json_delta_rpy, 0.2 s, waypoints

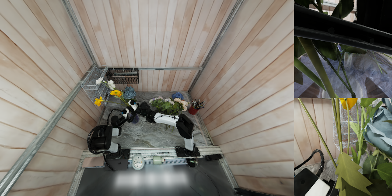R 322 215 263, 44 89 -9, 90 -44 3, 10. L 318 182 168, 66 -75 -1, -75 -66 2, 70. Camera -110 63 897, 64 -2 -77, -3 -100 1

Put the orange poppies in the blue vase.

{"right": {"position": {"x": 4.0, "y": 3.0, "z": -11.5}, "rotation": {"roll": 0.4, "pitch": 0.6, "yaw": -0.8}, "grip": 0.00}, "left": {"position": {"x": -0.3, "y": -0.3, "z": 0.0}, "rotation": {"roll": -0.1, "pitch": -0.5, "yaw": 0.0}, "grip": 0.31}}
